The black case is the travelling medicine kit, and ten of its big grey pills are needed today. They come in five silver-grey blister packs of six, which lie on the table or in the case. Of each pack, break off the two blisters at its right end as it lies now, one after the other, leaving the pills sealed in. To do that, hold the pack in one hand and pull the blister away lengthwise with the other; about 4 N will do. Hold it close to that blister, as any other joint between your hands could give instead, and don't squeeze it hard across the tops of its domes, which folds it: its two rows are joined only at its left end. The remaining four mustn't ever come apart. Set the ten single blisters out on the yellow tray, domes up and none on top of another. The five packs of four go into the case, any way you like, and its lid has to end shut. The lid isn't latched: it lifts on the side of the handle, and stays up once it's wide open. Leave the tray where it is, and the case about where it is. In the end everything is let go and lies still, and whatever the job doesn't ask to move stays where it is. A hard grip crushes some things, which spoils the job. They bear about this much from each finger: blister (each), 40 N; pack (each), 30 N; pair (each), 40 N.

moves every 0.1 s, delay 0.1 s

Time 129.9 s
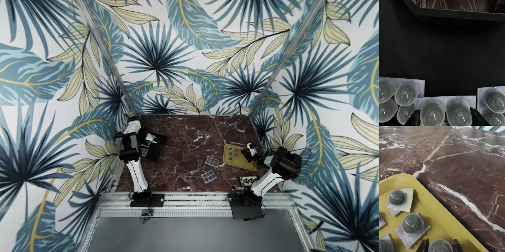C551 R607719363448542574582500557023 L419716375514599497477500403049

R501501498 L504507493497501499500
R500501498 L503500498
R499501498 L502496501
R499501498 L502496502
L502496502
L501496502
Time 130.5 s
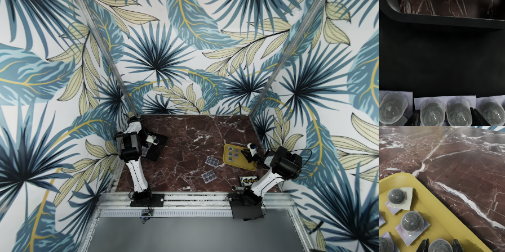C551 R608720363449542575583501556023 L419719373515599493477497403049

L500496501
L500496502
L500496501
L500496501
L500496501
L500496501
L500496501
L500496501
L500497501
L500497501
L500497501
L500497501
L500498501
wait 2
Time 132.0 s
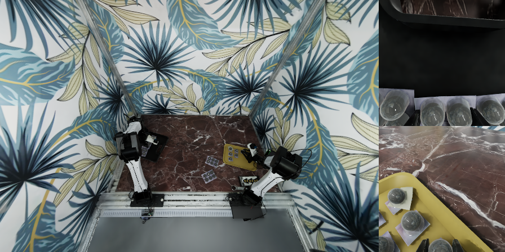C551 R608720363449542575583501556023 L419718374515599494477498403049

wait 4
R500500500500499500514 L500501500500500500514
R500500500500499500511 L501501500500500499513
R500499501500499500507 L500501500500500500507
R502498503
R502497504
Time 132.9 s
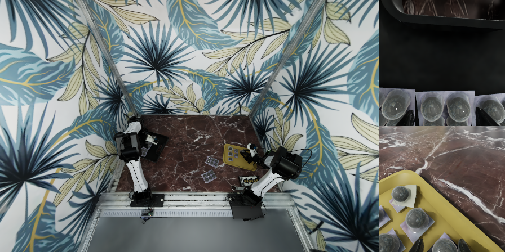C551 R607720361447543573582504557034 L419718374515599494477498403062

R503497504503500498500
R503486504 L500490500
R502475504 L500480500
R502464504 L503470498
R502458503 L506465495499499500500
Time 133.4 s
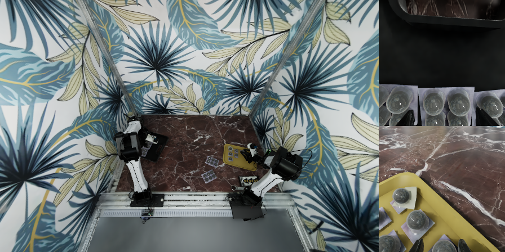C551 R607714363448542574582501557034 L419712375515599496477499403062

R500471501 L518467486498497499500
R498486498 L528472480498494498500
R497497497497500503500 L528482479497494498500
R498498498 L532492475496492497500
R500496500 L534500474496491497500
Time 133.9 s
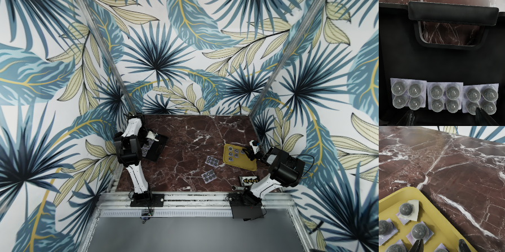C551 R607710362448543574582503557034 L428701369516599497480501402062

R500495501 L536504471496490498500
R501495501 L539503475498490498500
R500496501 L538503479500489498500
R500496501 L538504480500488498500
R500496501 L538506479500488498500
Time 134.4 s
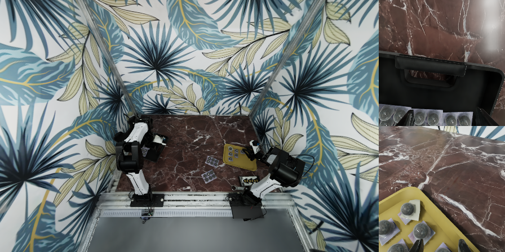C551 R607709362448543574582503556034 L444700358517598496487498401062

R500498501 L538506480500487498500
L538506480501487498500
L538506481501487498500
L539506480500487498500
L539506481500487498500
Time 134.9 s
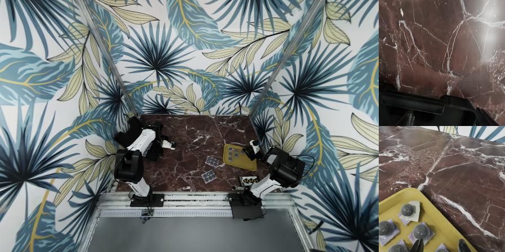C551 R607709362448543574582502556034 L458700349519598498495499400062

L538506480500487498500
L538506480500486498500
L537506480500486498500
L537506481500486498500
L537507481500486499500
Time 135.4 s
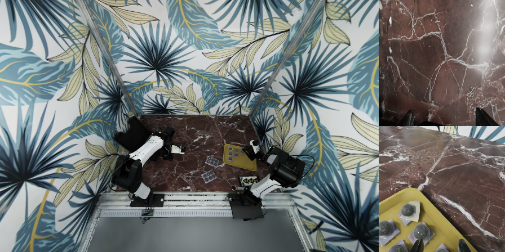C551 R607709363448543574582502557034 L476700338521598500504499400062

L537507482500486499500
L536507482501485499500
L535507483501485500500
L535507484502485500500
L536506485502485500500
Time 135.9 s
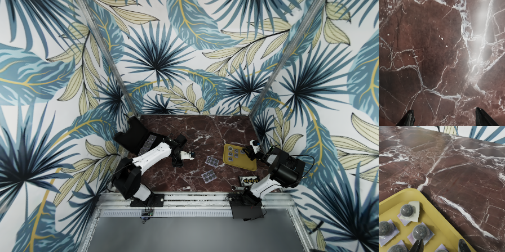C551 R607709363448542574582502557034 L490700328522598500512497401062

L536507486502485500500
L536507486502485500500
L537508487503484500500
L540508489503484500500
L542506491503485499500
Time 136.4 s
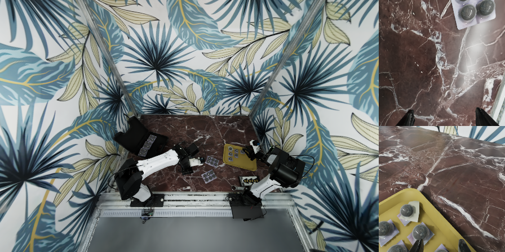C551 R607709363448542574582502557034 L504701317522598502522497402062

L544507493504485498500
L544509494504485498500
L541512496504485498500
L531511502503487499500
L527513507503489499500
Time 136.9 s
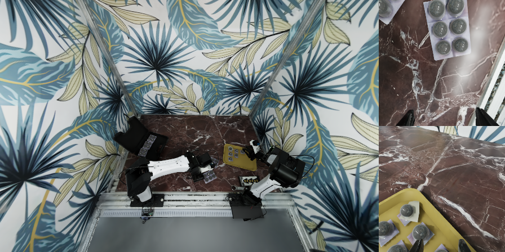C551 R607709363448542574582502557034 L519702310522597504532497405062

L524514509504490499500
L524515509504492498500
L522515507504493499500
L520513508504494498500
L520511509504494498500
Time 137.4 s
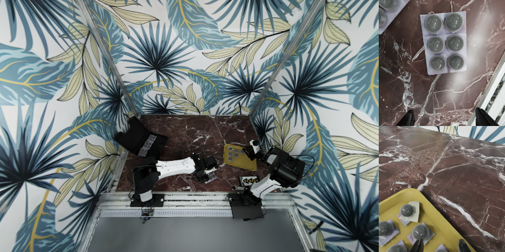C551 R607709363448542574582502557034 L524705310522597506538497408062

L518511509504495498500
L517512509504495499500
L516512508504496499500
L515512508504496499500
L513510508504496499500
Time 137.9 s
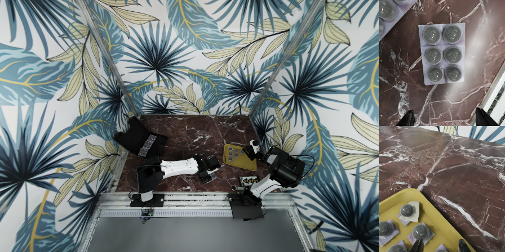C551 R607709363448542574582502557034 L528707310522597506540497409062

L511509508504497499500
L509508508504497499500
L508508508504497500500
L508508508504498500500
L508508508504498500500
